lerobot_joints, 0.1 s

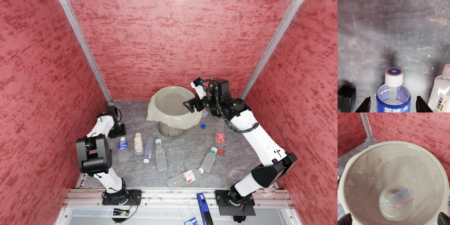R joints 27 92 104 -42 -14 -7, 394 -60 377, 64 58 -50, 67 -74 -1, 89. L joints 12 99 72 -54 0 -5, 339 374 94, 16 4 -99, 28 -96 1, 48. Camera -117 63 882, 64 -1 -77, 0 -100 1
{"right_j1.pos": 26.9, "right_j2.pos": 92.1, "right_j3.pos": 103.5, "right_j4.pos": -42.1, "right_j5.pos": -14.4, "right_j6.pos": -7.4, "right_grip.pos": 99, "left_j1.pos": 11.7, "left_j2.pos": 98.8, "left_j3.pos": 72.5, "left_j4.pos": -53.8, "left_j5.pos": -0.3, "left_j6.pos": -5.0, "left_grip.pos": 53}

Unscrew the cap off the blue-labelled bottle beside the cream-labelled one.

{"right_j1.pos": 26.9, "right_j2.pos": 91.5, "right_j3.pos": 103.1, "right_j4.pos": -41.7, "right_j5.pos": -14.5, "right_j6.pos": -7.4, "right_grip.pos": 100, "left_j1.pos": 11.7, "left_j2.pos": 98.5, "left_j3.pos": 72.4, "left_j4.pos": -54.5, "left_j5.pos": -0.1, "left_j6.pos": -5.0, "left_grip.pos": 53}
